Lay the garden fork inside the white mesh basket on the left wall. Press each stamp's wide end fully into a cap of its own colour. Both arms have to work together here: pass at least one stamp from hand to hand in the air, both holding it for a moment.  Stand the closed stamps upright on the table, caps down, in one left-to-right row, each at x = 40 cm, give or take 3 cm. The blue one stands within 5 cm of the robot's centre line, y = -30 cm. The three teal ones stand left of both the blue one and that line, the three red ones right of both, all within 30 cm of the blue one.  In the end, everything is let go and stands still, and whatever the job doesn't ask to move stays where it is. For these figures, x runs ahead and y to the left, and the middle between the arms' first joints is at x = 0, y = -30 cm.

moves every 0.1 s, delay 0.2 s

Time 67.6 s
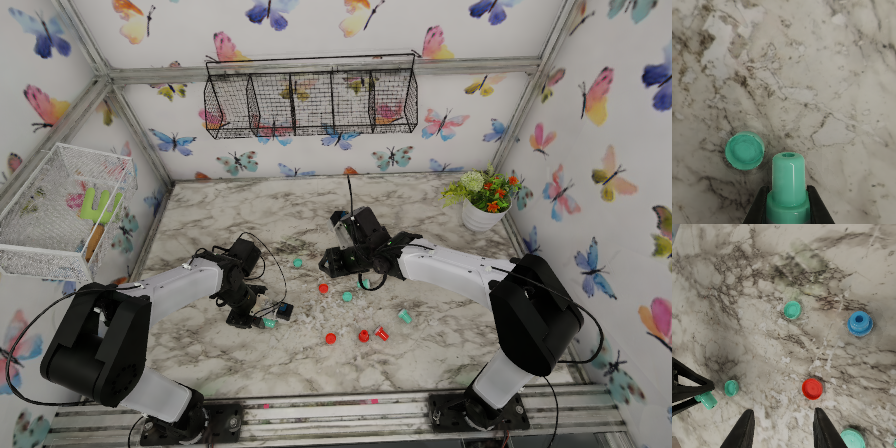C552 R493677350440574529578546543037 L453698324526596492478498402025

R472473496507496522500 L527470527505487474490
R475476499507497519500 L529469531507486472490
R477479501506497516500 L529469533508486471490
R482483501505498511500 L528470532508486470490
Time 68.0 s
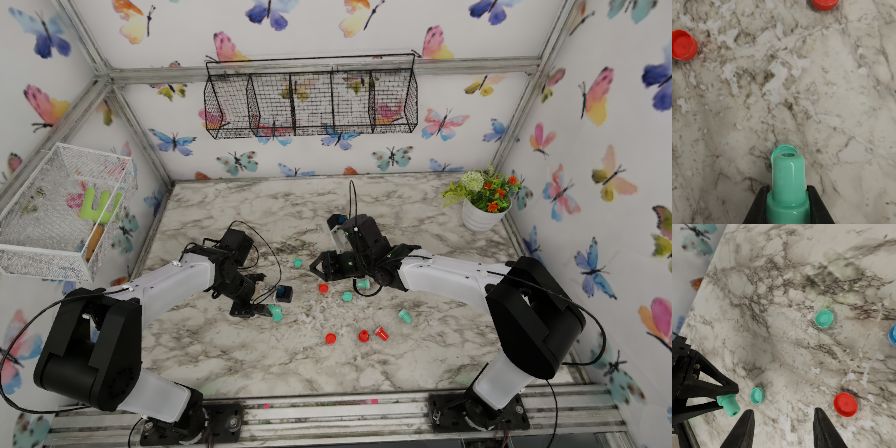C552 R487676348427562529567558546037 L459690331545589499490505401025

R486488499503498507500 L527471530508486470490
R490492497502498505500 L525471529508486470490
R492493497501498504500 L524468529509486470490
R493494497501498503500 L522467529510487469490
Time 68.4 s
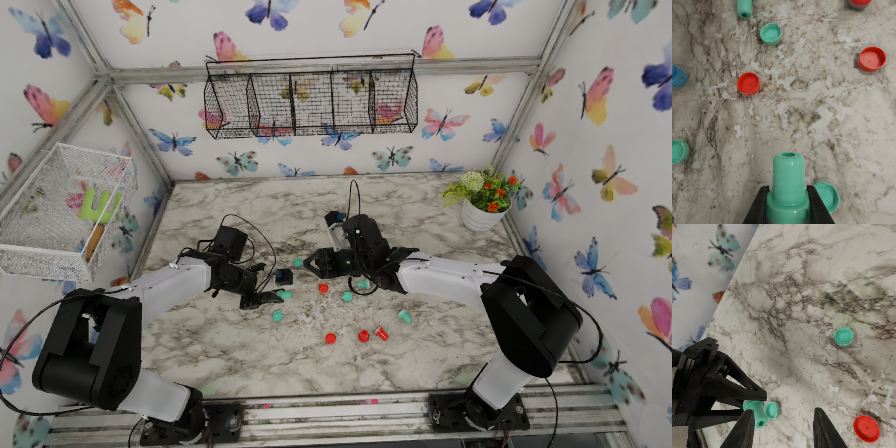C552 R483673349422555530562562548037 L465687338564576511505510401025

R494494496501499503500 L519466528510488471490
R495494497 L515467525510490476490
R496496498 L513467524510491478490
R499497499 L511469521510492479490
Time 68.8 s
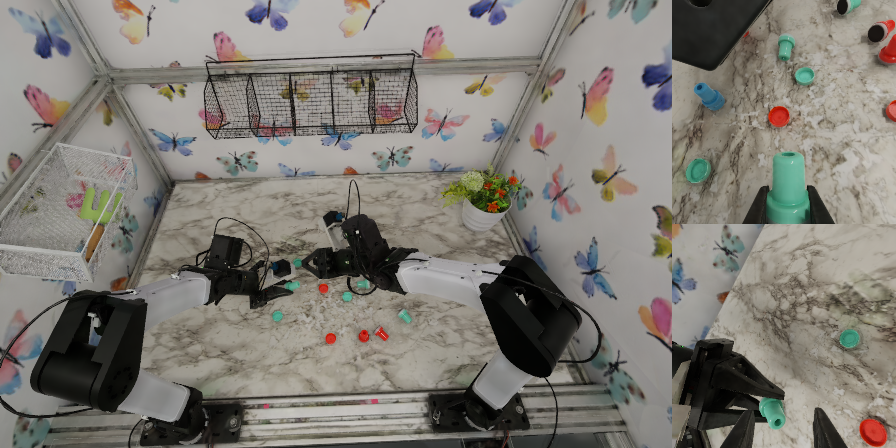C552 R482672349420553529560563549037 L470685343577559523521512403025

L510472519509492480490
L508475516508494483490
L508476516507495485490
L508476515507496486490
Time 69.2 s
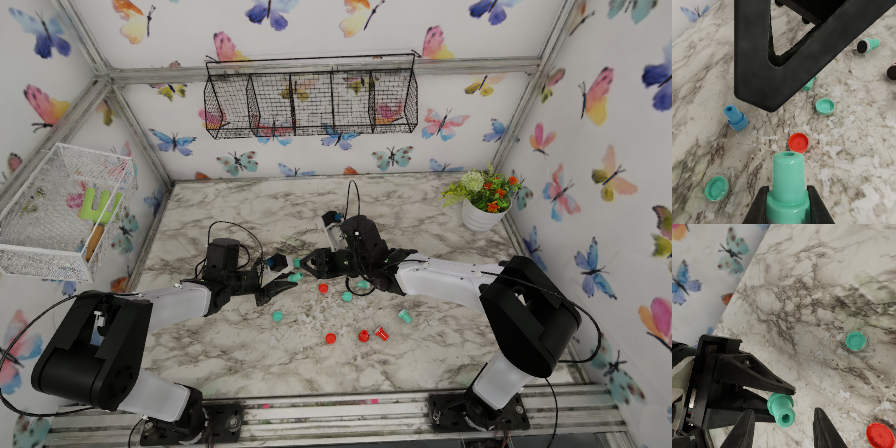C552 R481672348420552529559564550037 L472681347583546533531513406025

L508478514507496487490
L505481511506497490490
L504482508506499493490
L503482506505500495490
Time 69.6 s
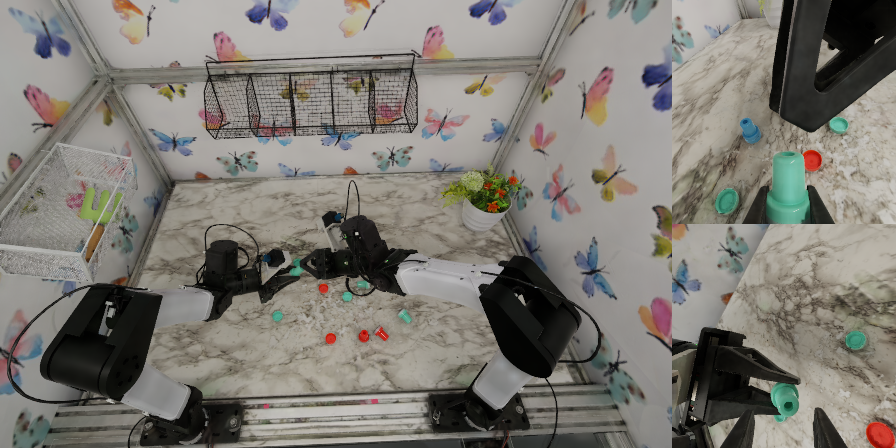C552 R481672348420552529559564550037 L473679350584537539537512408025

L503485504505500496490
L503486504504500496490
L502486504504500496490
L502489503503500497490
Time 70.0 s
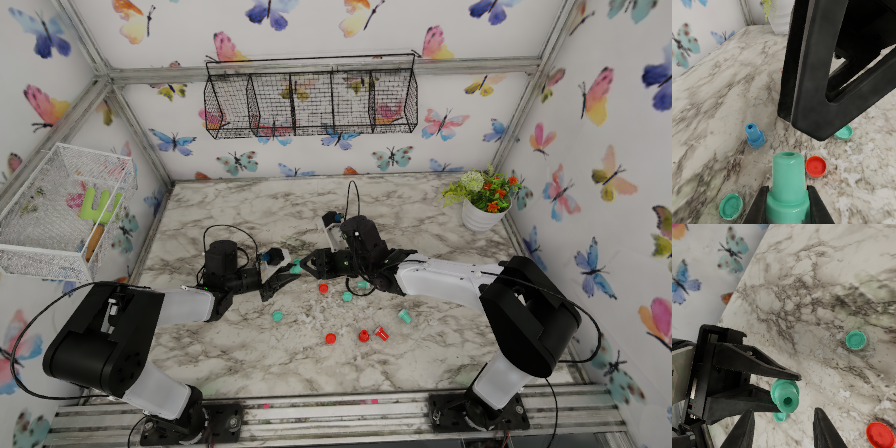C552 R481672348420552529559564550037 L473678351585534541538513409025

L501491502503500498490
L501494501
L500496501
L500497500
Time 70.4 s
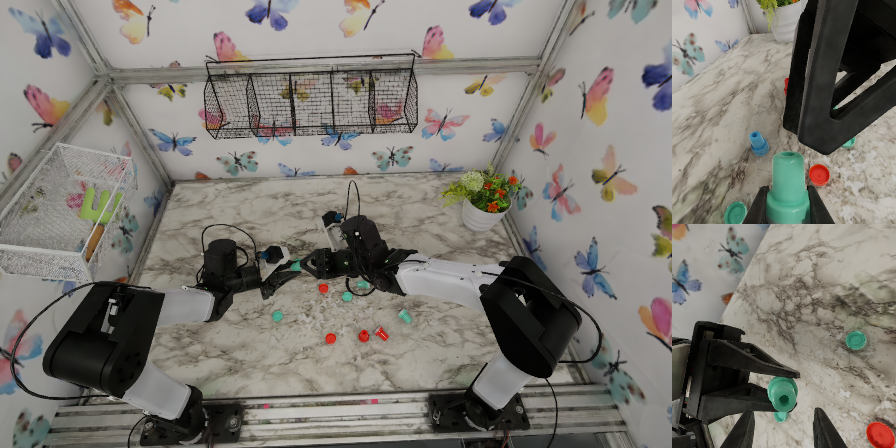C552 R481671348420552529559564550037 L474676352586531541539514409025

hold
hold
hold
hold
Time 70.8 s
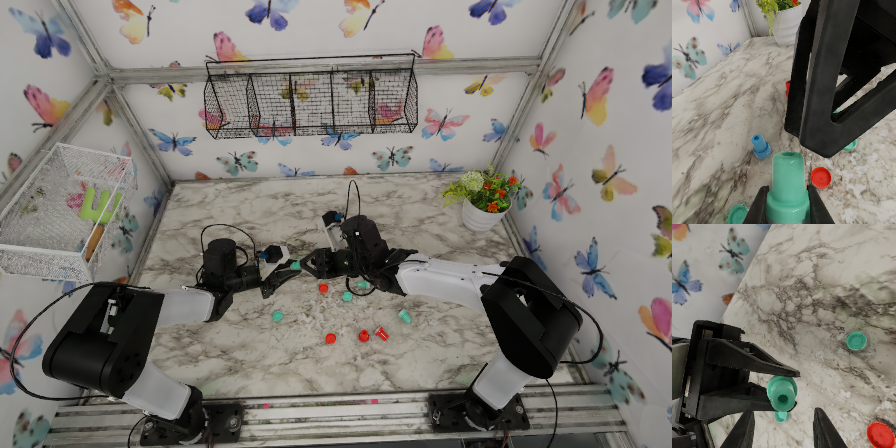C552 R481671348419551530559564550037 L474675352586530542539515409025

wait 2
R495503501
R490506502
R486508503
R484510507
R487508510
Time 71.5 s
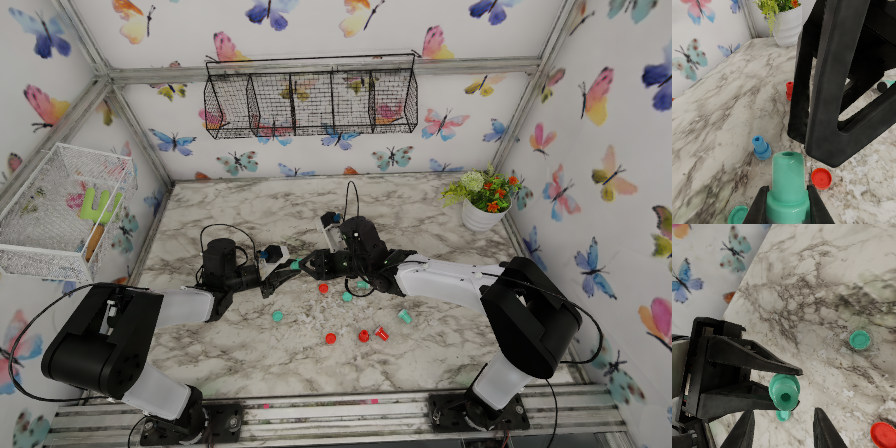C552 R480671347419552529559563550037 L474675352586530542539515409025

R490503511
R492498511
R492496510
R492497510
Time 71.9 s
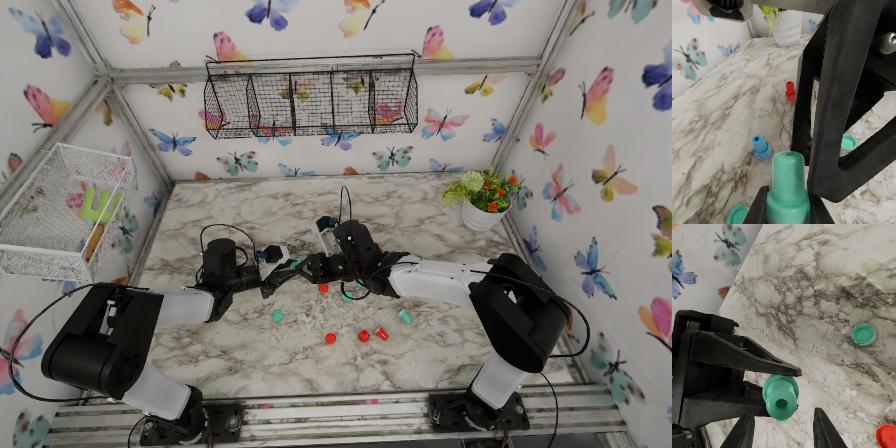C552 R478675347420553528560563550037 L474675352586530542539515409025

R492499509
R494500507
R496500504
R498500502500500501463
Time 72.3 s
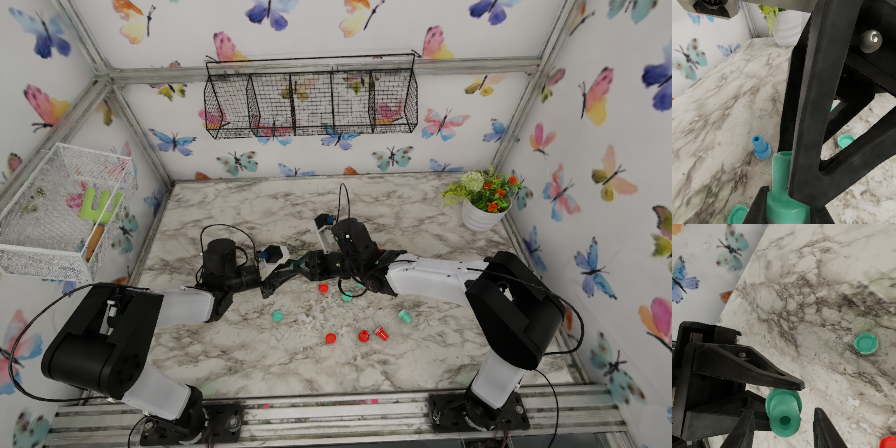C552 R477674349420552529559563550037 L474675352586530542539515409025

R498499501500499500463
R499500500500499500485
R499500501500499500484
R499500500500499500484 L500501500499500500524
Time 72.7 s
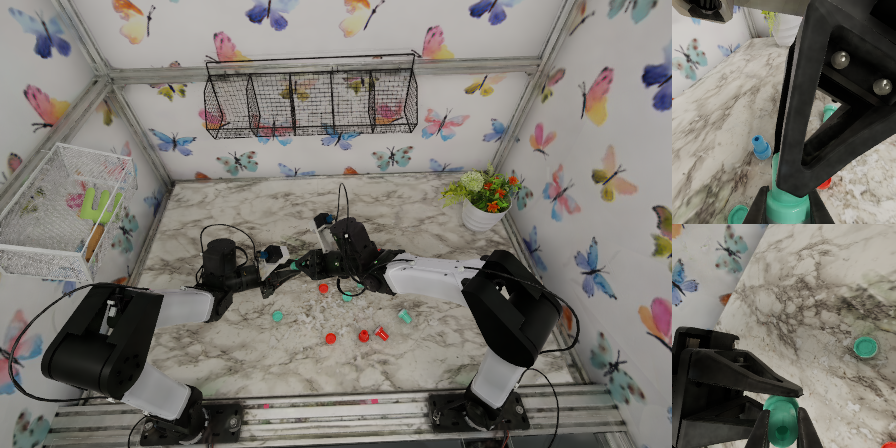C552 R476674349420552529559564550017 L474675352586530542539515409025

L500501500499500500524
L500500500500501500520
hold
R501501499
R501501499
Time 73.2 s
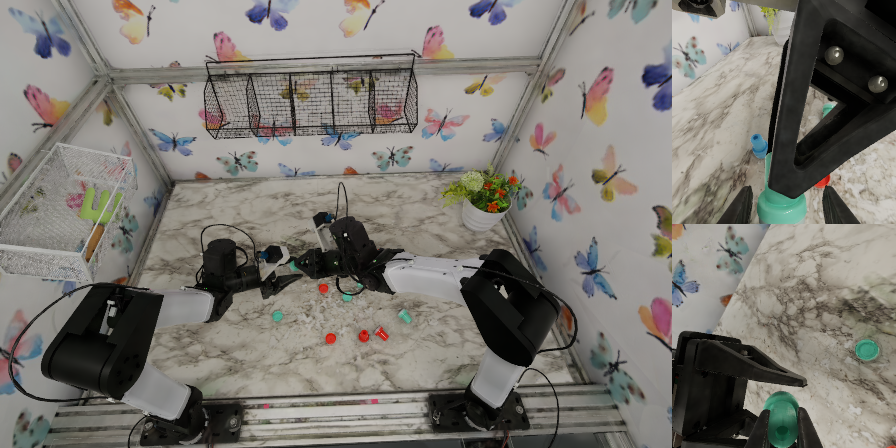C552 R476674350420552529559564550017 L474675352586530542539515409047

R506498503500499497490 L492498498
R511495507501499495490 L484498494
R507504513503497489490 L472499492498500503489
R503516518504496484490 L463501489496499506489
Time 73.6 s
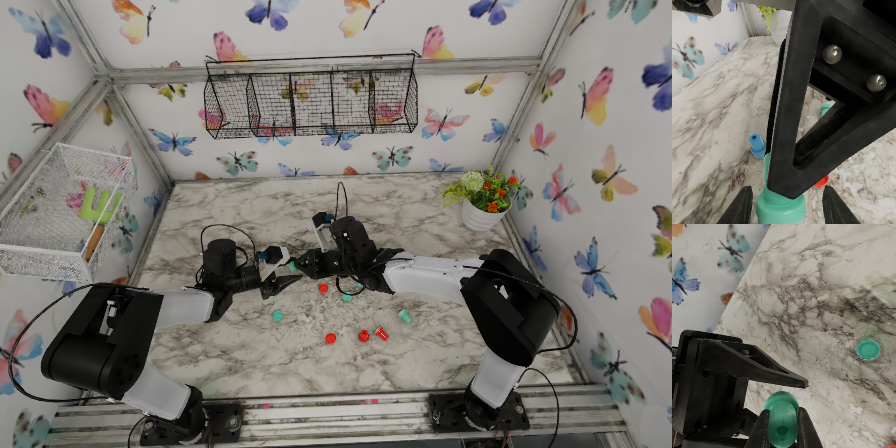C552 R475674350419552528559563551017 L473675351586530541538515409047

R499527519504495480490 L461505489492499510494
R500538518503495476490 L462508489489500513500
R503540515503495475490 L464510492486501516500
R503536514504495474490 L465512491485501517500
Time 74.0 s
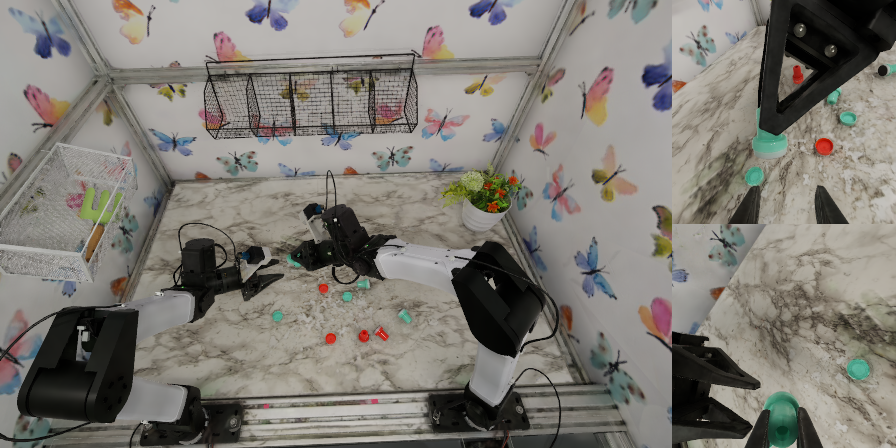C552 R473675356423558528561553558017 L462674350582536544541515410037

R504533513505495474490 L466515488483500517500
R504531511505495474490 L466518487483499518500
R504529508505494474490 L466518488482498519500
R506529506504494473490 L467518489482498519500
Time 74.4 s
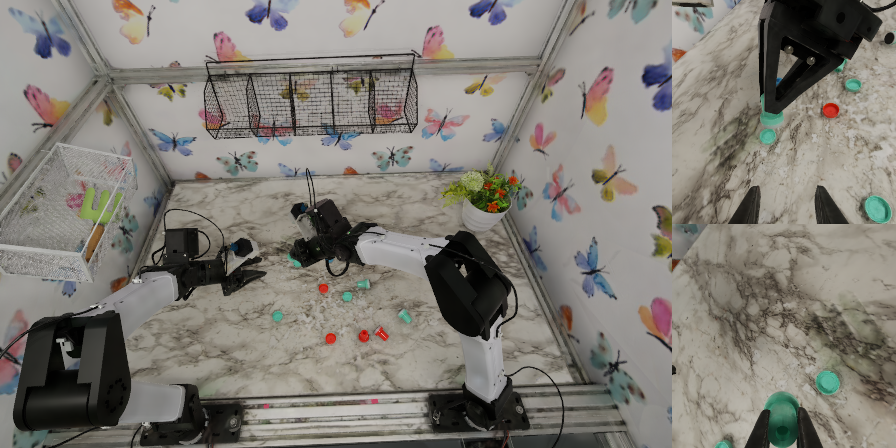C552 R471683363435571529568536564017 L451673350575552541540513409037

R508527506504495473490 L468518490482497519500
R510525506504495473490 L469517489482497519500
R511524504502496477490 L471516490482497519500
R512522502501497480490 L474514491483497518500
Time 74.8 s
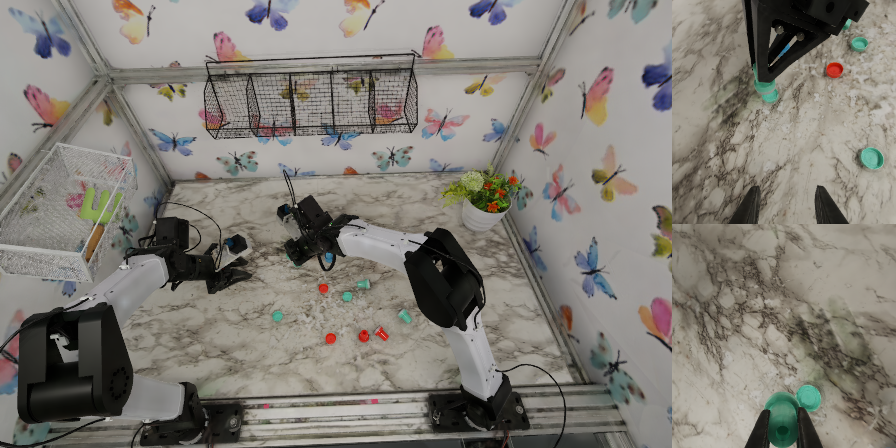C552 R469687368448580531568517571017 L442675349565568535540508409037

R513519499499499485490 L479512492486497515500
R512515497499500489490 L481511491487497513500
R510511495498500492490 L483510492488497512500
R508508495499501494490 L484509494488498512500
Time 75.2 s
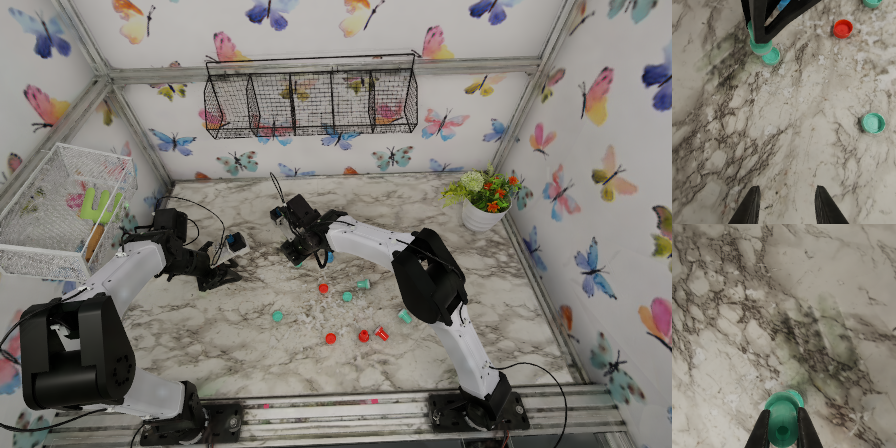C552 R470691370459585532567504574017 L436677349553581527542504409037

R506508496498501495490 L488508495490498510500
R506507496499501495490 L488508495491498508500
R505507496498501496490 L488507494491498507500
R504505497 L488507496492498506500
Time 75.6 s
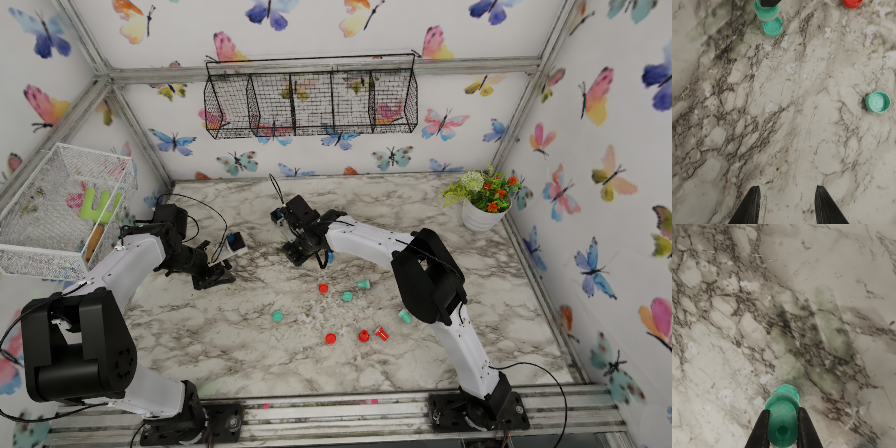C552 R471691370461586532567502574017 L432678348544587523543501410037

R502504498 L491506497494499504500
L494505496495500503500
L496505496495500502500
R499498501 L496504497496499502500
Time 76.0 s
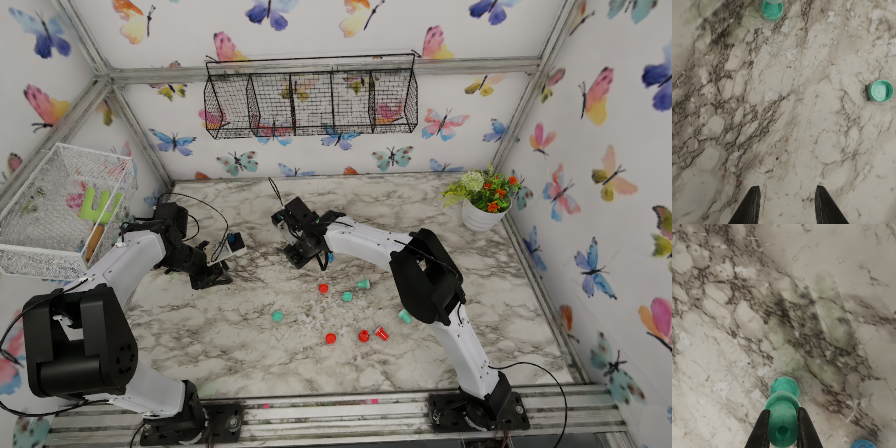C552 R473693369465588531567501574017 L431679348541589520544500410037

R499498501 L496504498496499502500
L497504498496499502500
L497503499497499501500
L498502498
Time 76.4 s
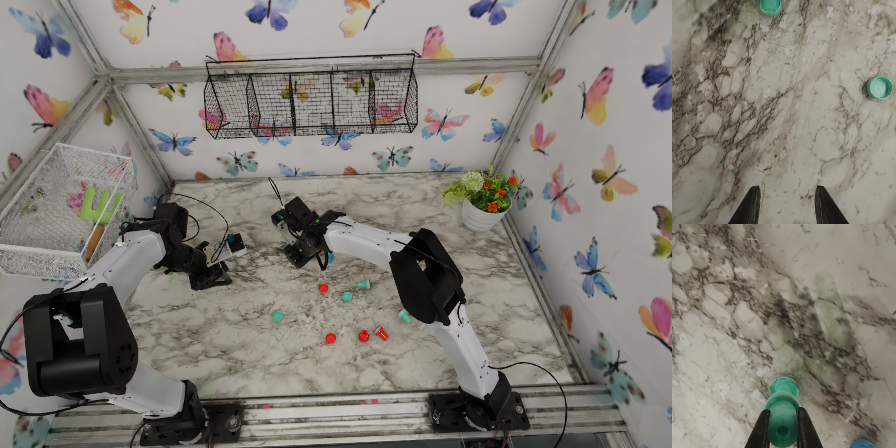C552 R473693369465588531567501574017 L430679347540590519544499410037

hold
hold
hold
hold
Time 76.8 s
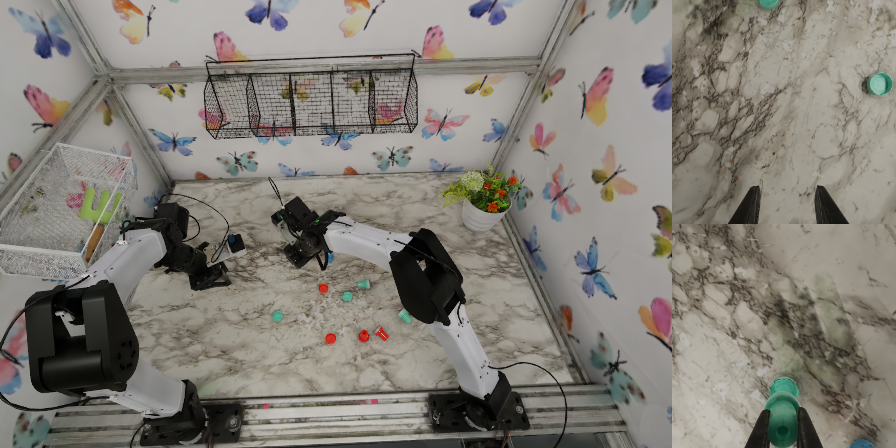C552 R473693369465588531567501574017 L430680347539591517544498410037

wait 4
R499503501
R498507503
R498510503
R498512503
R499508503
R499505503
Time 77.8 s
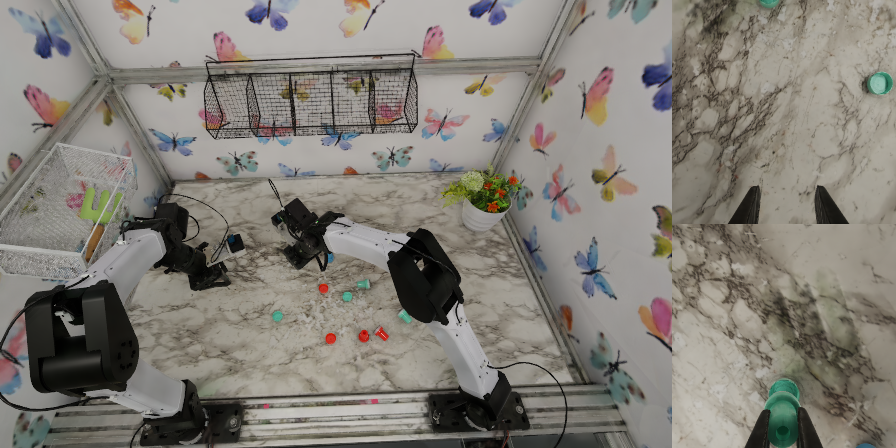C552 R473695369465589531567501574017 L429680347539591517544498410037

R500504502
R501505501
R502506500
R502506500
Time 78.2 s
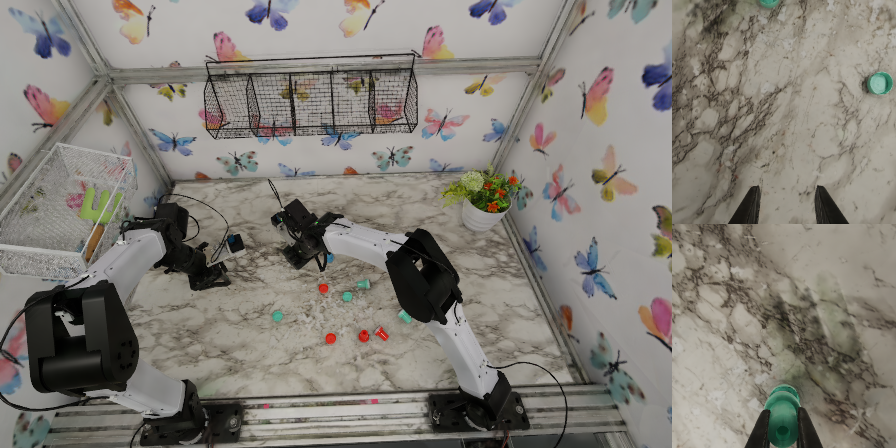C552 R472695370464588532567501574017 L429680347539591517544498410037

R502507500
R503507499
R502506500
R502504500
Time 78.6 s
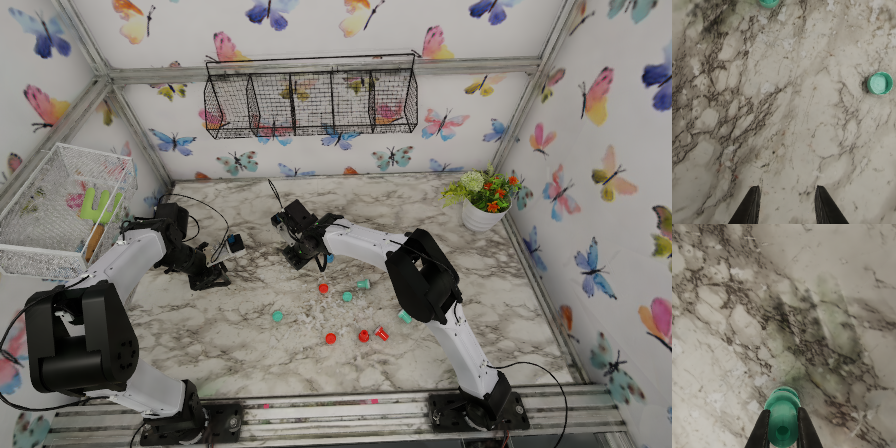C552 R472696370464588532567501574017 L429680347539591517544498410037

R501502501
hold
R501503500
R501506500
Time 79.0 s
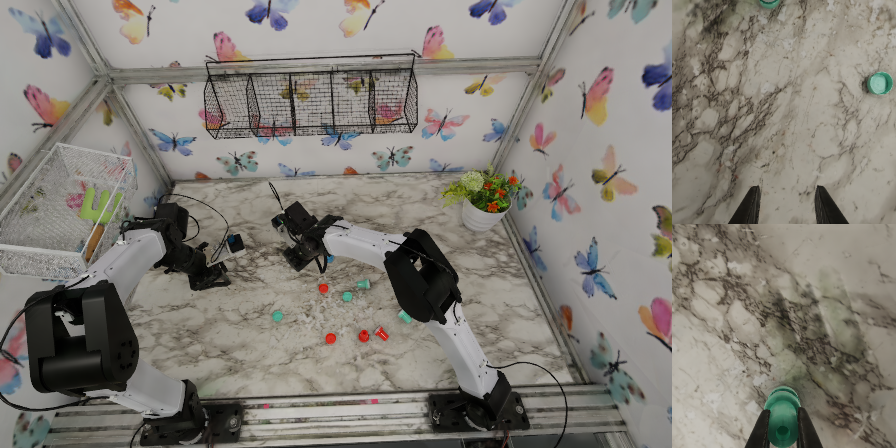C552 R472697370465588531567501574017 L429680347539591517544498410037

R501508500
R500509500
R500511499
R501512499
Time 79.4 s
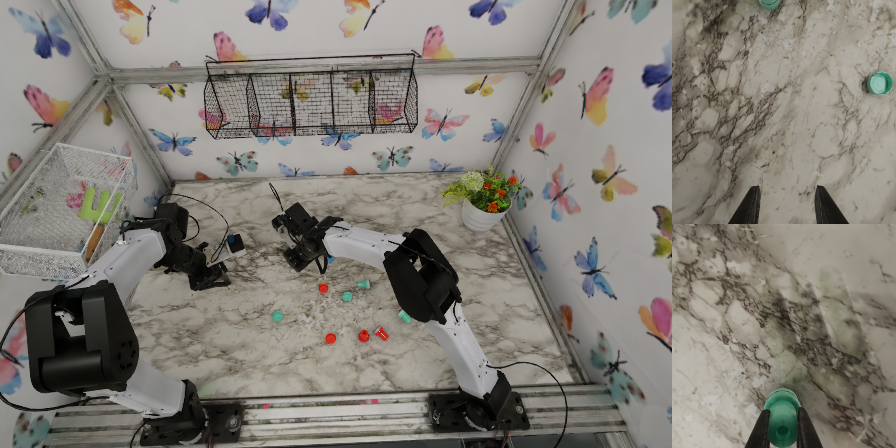C552 R472698370464588532567501574017 L429680347539591517544498410037

R502510499
R503509498
R503500497
R504491497
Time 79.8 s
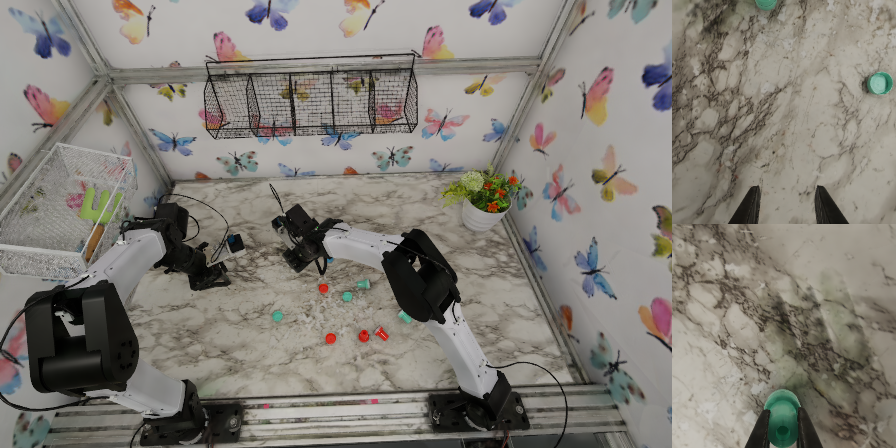C552 R471699370463587533567501574017 L429680347539591517544498410037

R504481497
R504472497
R500468500
R497467504
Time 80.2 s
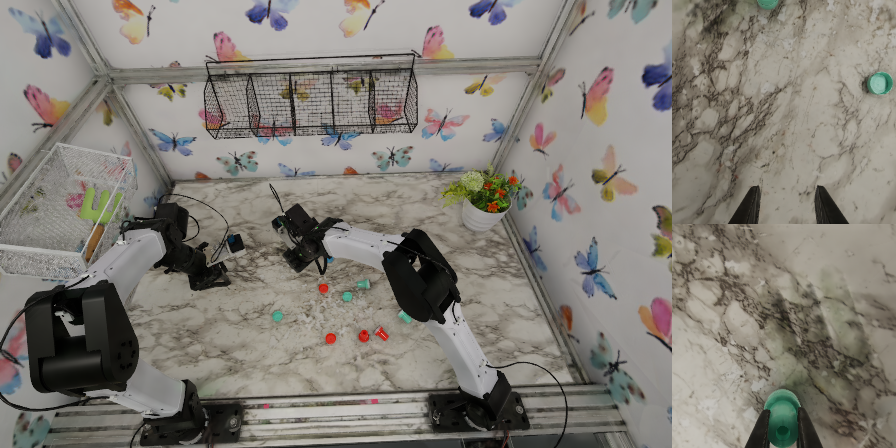C552 R472699370464588532567501574017 L429680347539591517544498410037

R495480506
R495495506
R498504502
R500511501
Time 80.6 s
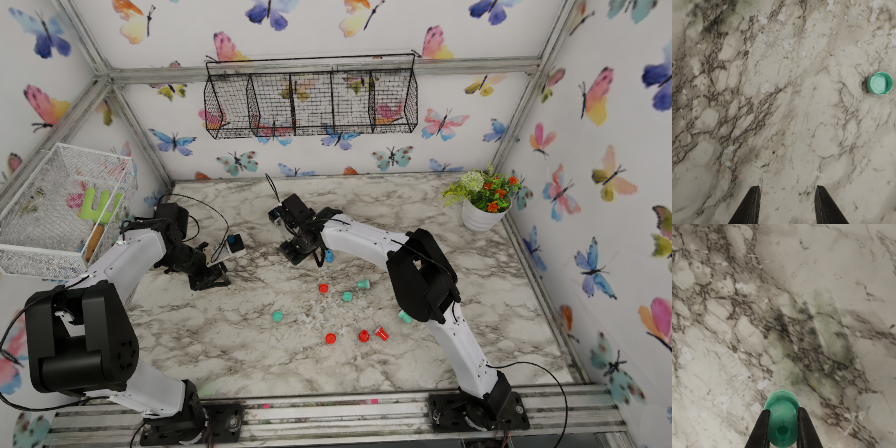C552 R470692371464587532567501574017 L429680347539591517544498410037

R499507502
R498503503
R498504503
R498505502
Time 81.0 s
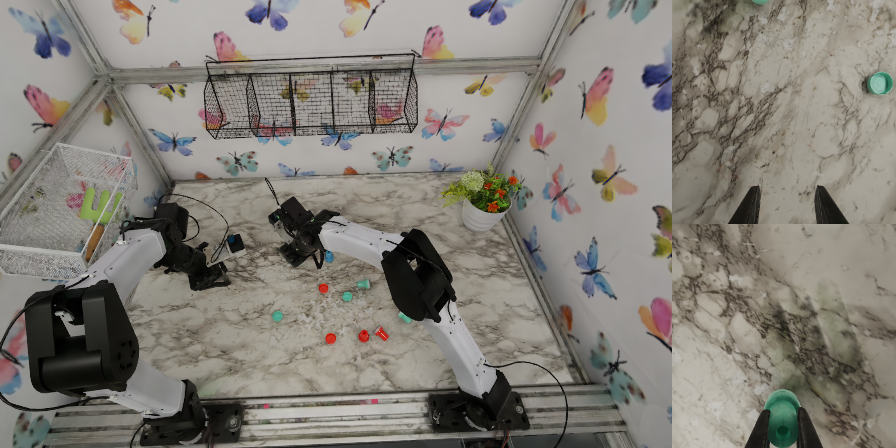C552 R470696371465589531567501574017 L429680347539591517544498410037

R499506501
R500508501
R500509501
R499506501
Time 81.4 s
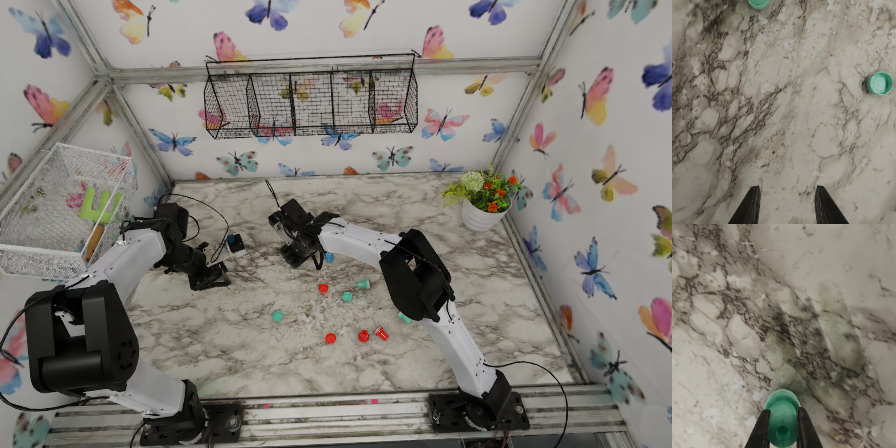C552 R470698372465588531567501574017 L429680347539591517544498410037

R499502501
hold
hold
hold
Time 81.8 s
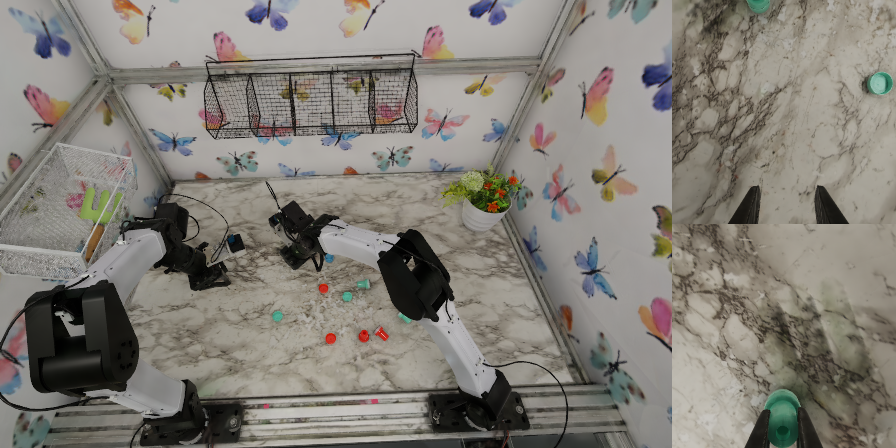C552 R469699372464588532567501574017 L429680347539591517544498410037

hold
R500501500500500500527
R500501500500500500527
R501492499500500500521 L509501497
R501482500 L518501494
R507469497500500500494 L530501490
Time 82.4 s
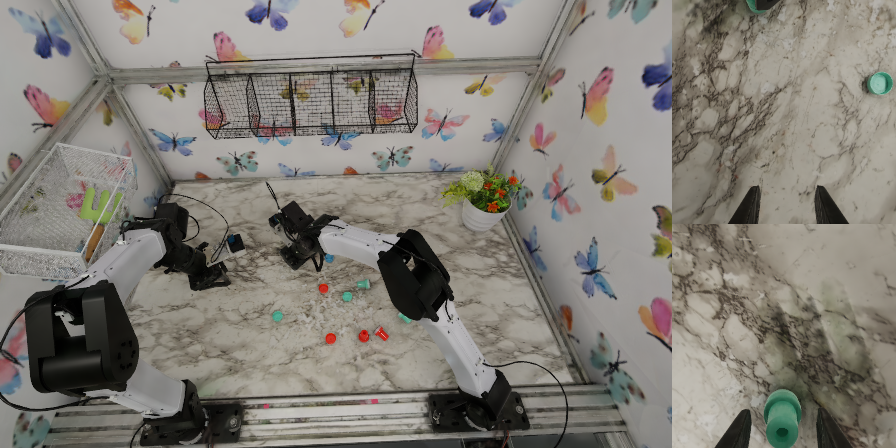C552 R469699372464588532567501574042 L429680346539591517545497411037

R513457495501500500494 L539499490
R513452495 L532499494
R523448493503500502500 L530500495502498502500
R533454489502500502500 L531501496502497502500
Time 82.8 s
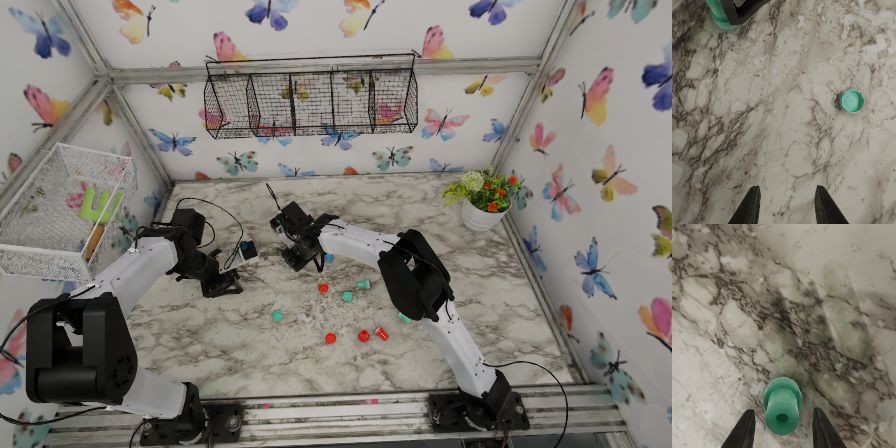C552 R471699370467590529567501574037 L440681341541590513542494410037

R540464486 L532502495503497503500
R542472486500499500500 L535502494503497502500
R540475485 L534501496504496502500
R534476487501498501500 L530501499504495502500
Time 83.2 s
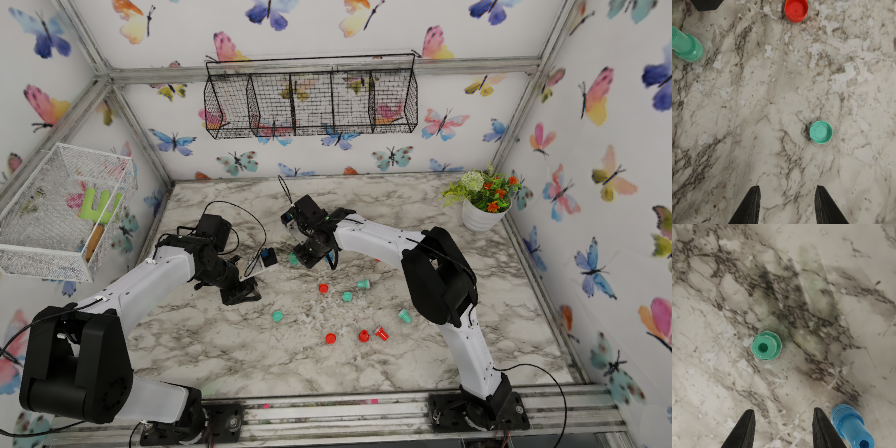C552 R482691367469590529568500573037 L451682337541590512541493409037

R534475486501498501500 L532501499504495502500
R534475487501498501500 L533500499505495502500
R532477487500499500500 L530500500505496502500
R534479486499499499500 L531500500505495501500
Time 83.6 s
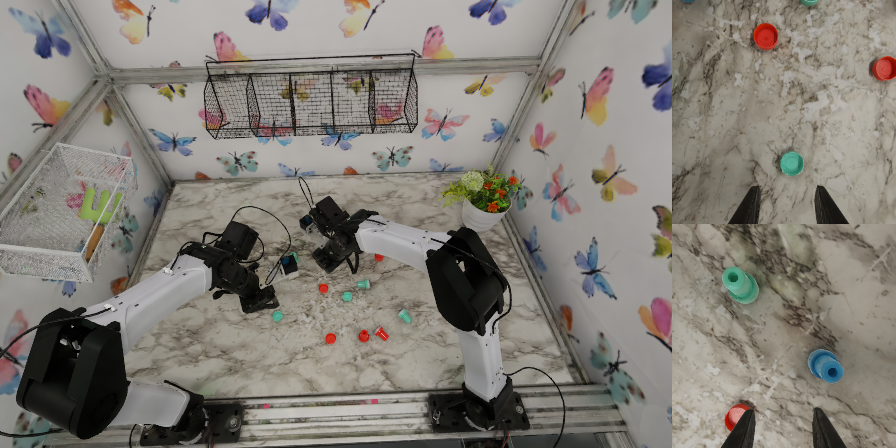C552 R495690362472592526568500573037 L463683333540591511541493409037

R536480484498498499500 L533500500505495501500
R533483483498498498500 L528500502505495501500
R535483482497498498500 L530502500504496501500
R536483481497498497500 L533503501504496501500
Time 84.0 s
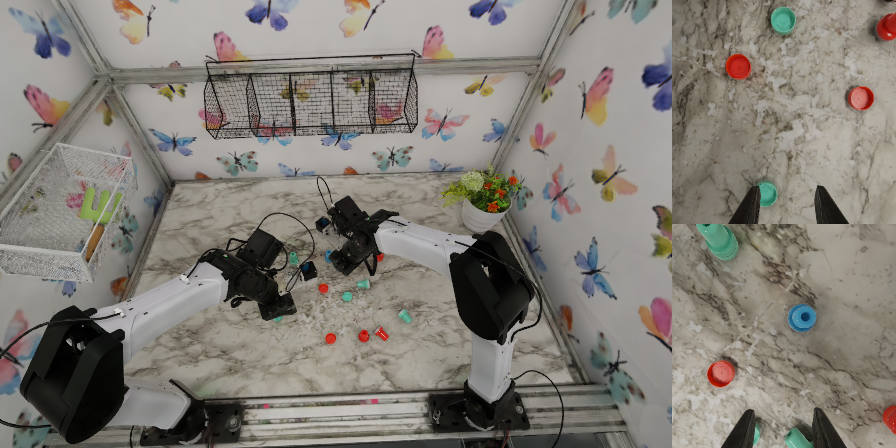C552 R506688359474594524569500573037 L473683329540591512541494409037

R530485483497498498500 L527502504504496501500
R533485482497498497500 L532500504505496501500
R534486480496498497500 L536496506507496500500
R540487477495498496500 L541496505507496499500
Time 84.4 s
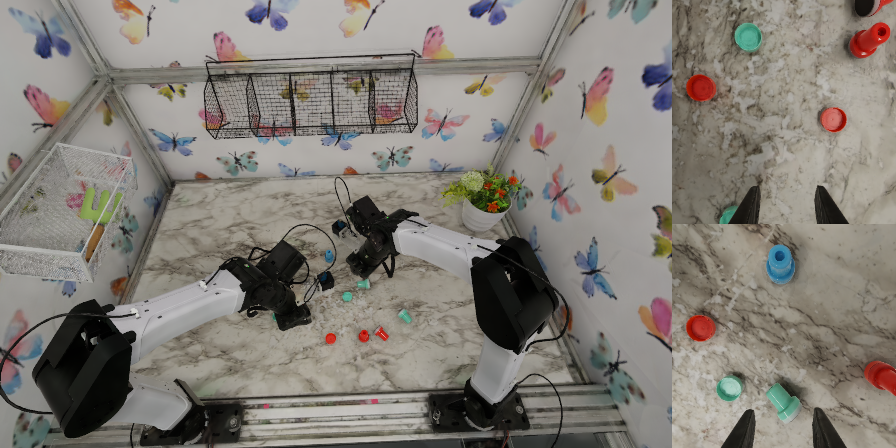C552 R516687356478595521569500573037 L481685325538592510541493409037

R542486477495498495500 L543497503506497499500
R540486477495497495500 L540497504506496499500
R538487476494497495500 L540497505506496499500
R536489476493497494500 L538497504506496498500
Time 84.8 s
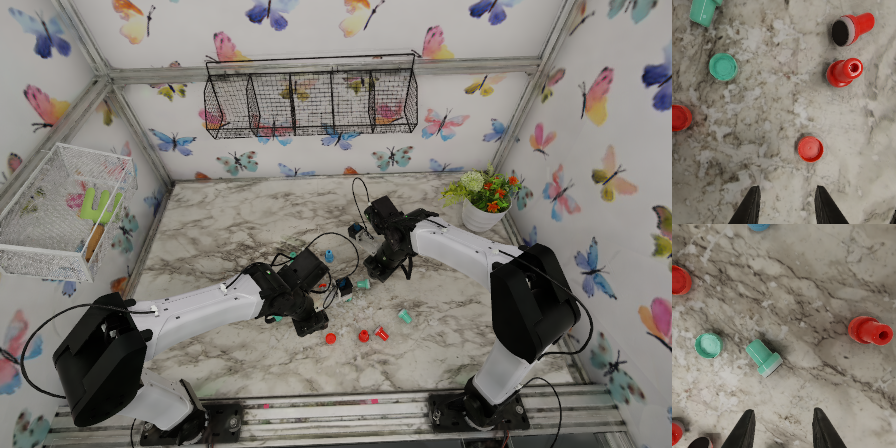C552 R528685352483597516569500572037 L492686322537592511542494409037

R535489477493498494500 L536497504506496498500
R533490477493497494500 L534498505506496498500
R533490477494498494500 L533499505506497498500
R532490478494498493500 L532500505506497498500
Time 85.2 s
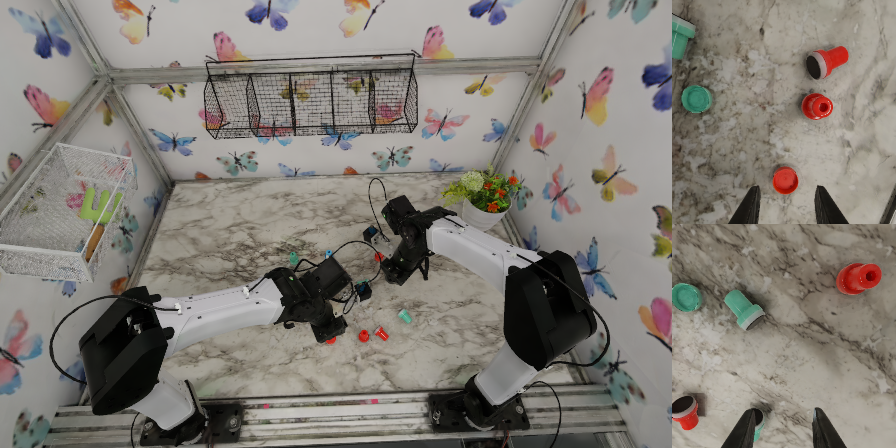C552 R539684348488599510569501573037 L501686319537592511542493410037

R530490479494498493500 L530502505506497498500
R528490480494498493500 L527503506506497498500
R525490481494498494500 L524503507506498498500
R520490483496498495500 L520501508506498498500
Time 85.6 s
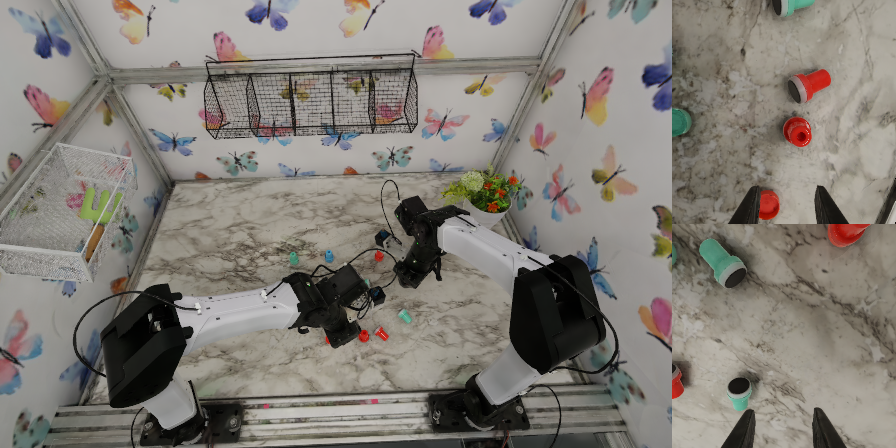C552 R547684345494600505569501573037 L508688317537592511543494410037

R517489485497498496500 L519500509506498498500
R515489486498498497500 L518500509507498498500
R515490486498499497500 L518501509507499498500
R513490487498499498500 L517501509506499498500
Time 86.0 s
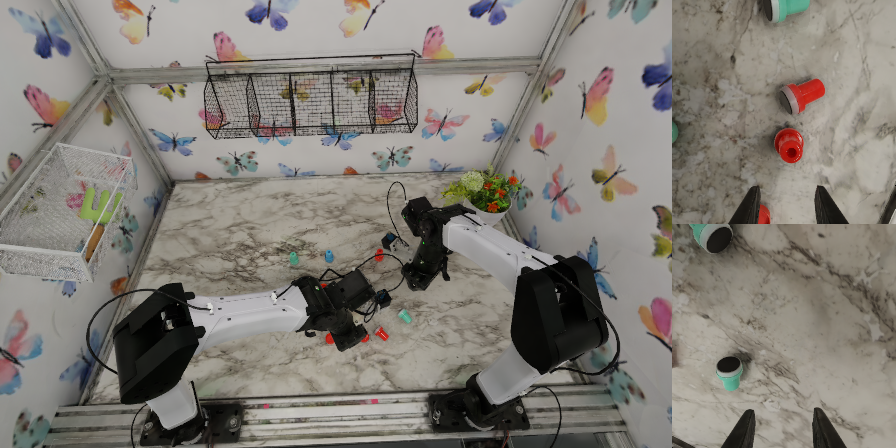C552 R552683343498600501568501573037 L511689317536592511544494410037

R512490487498499498500 L515499510506499498500
R513490487 L514497510506499497500
R513490487 L513496510506499497500
R510490487 L512496509506499498500
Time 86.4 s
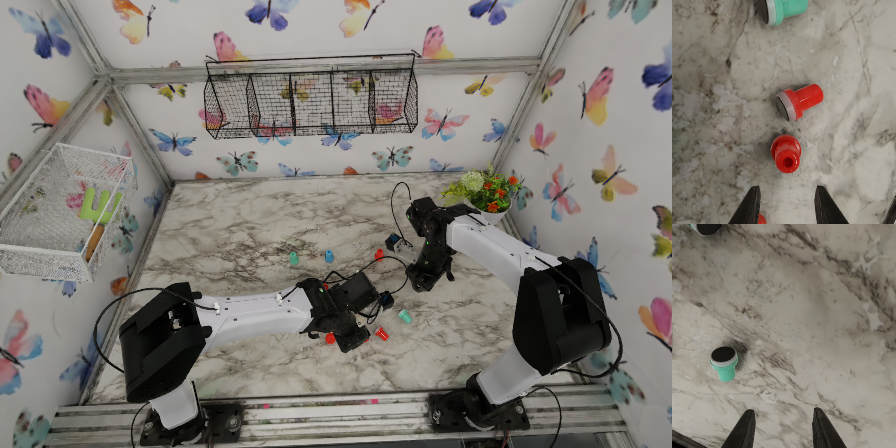C552 R554683343499600500568501573037 L512691316536593512544494410037

R507491489 L512497509506499498500
R505491489 L510498508505500498500
R505491490 L507499506503500499500
R505491490 L503500504
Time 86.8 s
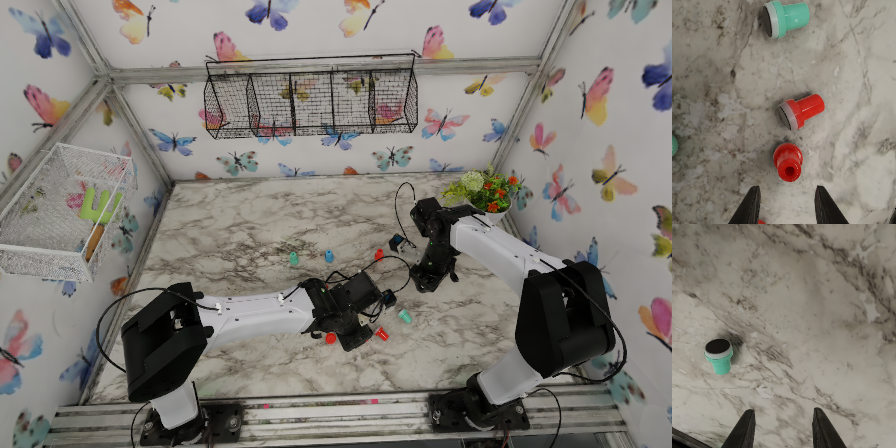C552 R556683342500600500568500573037 L514690317537592514544496410037

R505491490 L501499502
R504492492
R503496494
R502499497
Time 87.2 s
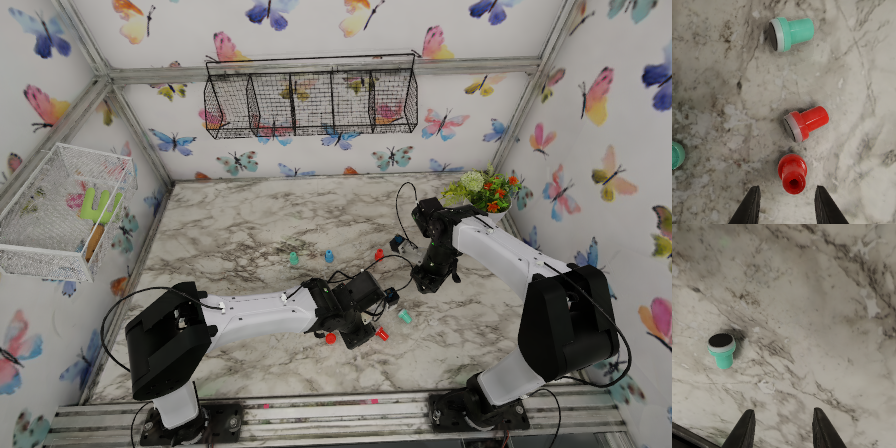C552 R557681341500600500568500574037 L516690319538591517545498411037

hold
hold
hold
hold
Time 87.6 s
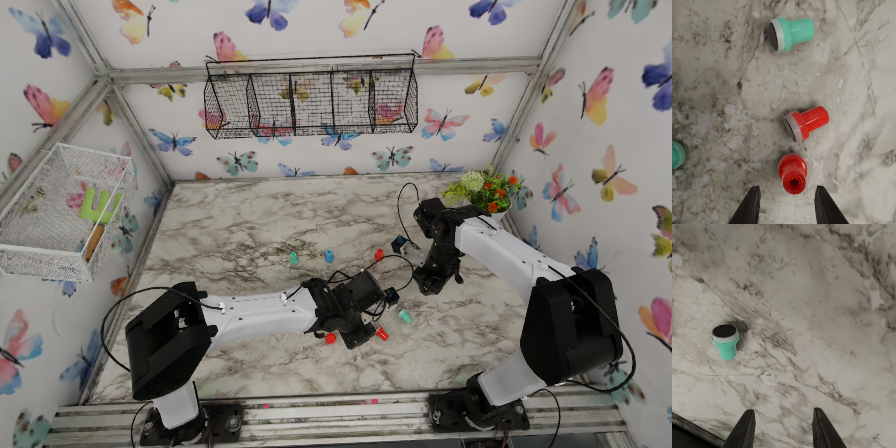C552 R558681339500600499567501574037 L515690319538591517545498411037

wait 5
L501507498
L502514496
L502521497
L502526497
L500523498
L500516499
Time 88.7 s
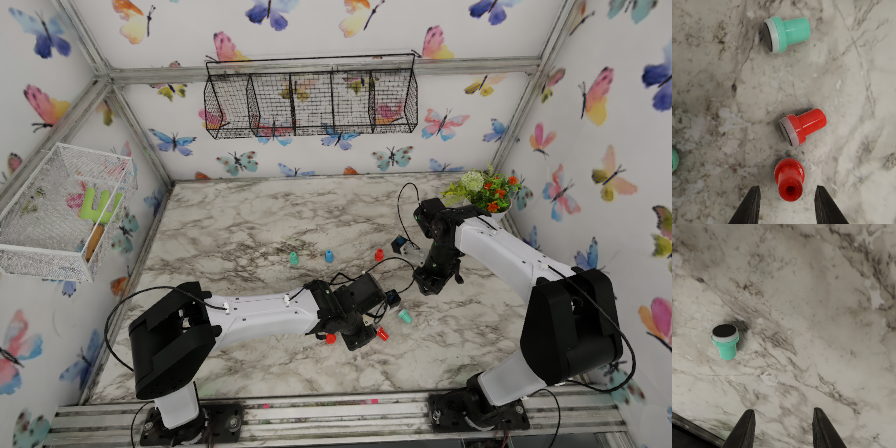C552 R558681339500600499567501574037 L516692319538591517544498410037

L500509499
L499507499
L498508498
L497508498
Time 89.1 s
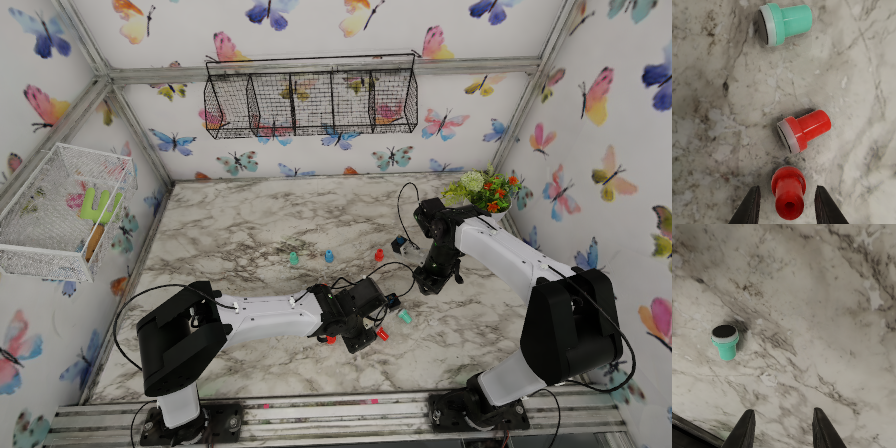C552 R558681339500600499567501574037 L517695319538591516544498410037

L497508498
L497507498
L499505500500499500463
L500503500500499500463
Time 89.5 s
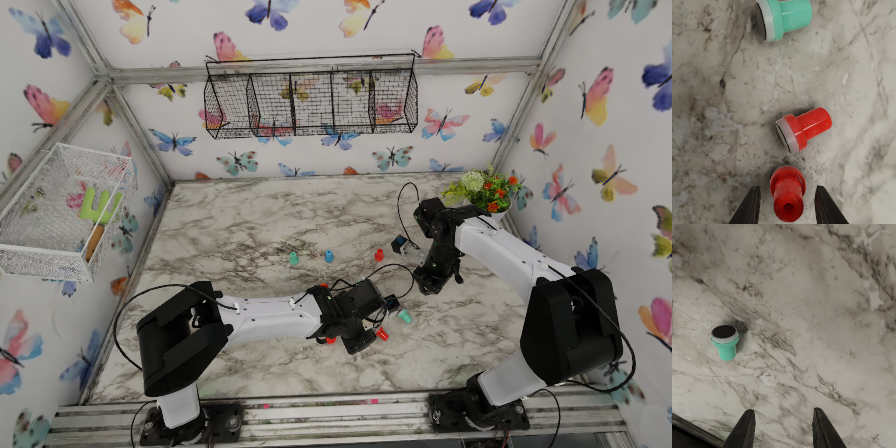C552 R558681339500600499567501574037 L516696318538591516543498410037

L500502501500499500484
L499502500500499500484
L499492500500499500484
L498483500
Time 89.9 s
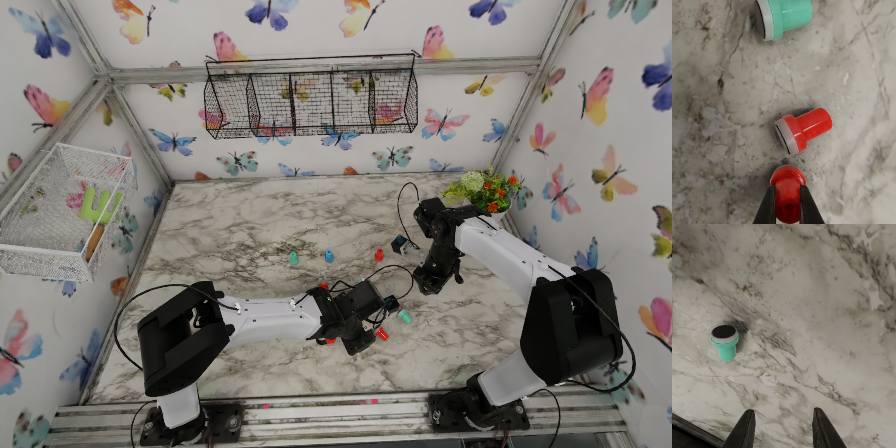C552 R558681339500600499567501574037 L516697318538591517544498410016

L495470500
L493457500
L487450501501498499490
L482448501502498498490
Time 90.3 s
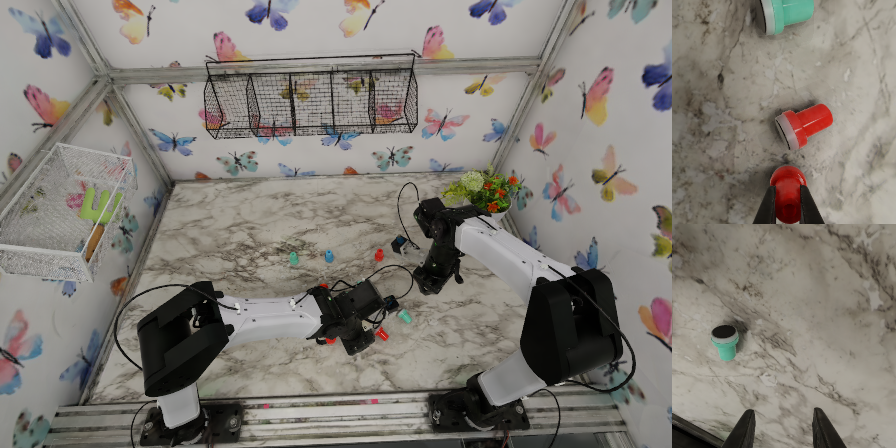C552 R558681339500600499567501574037 L516696318536592516544498410016

L473458500501497499490
L467469502501496500490
L463482502500495501490
L461492500500495502490
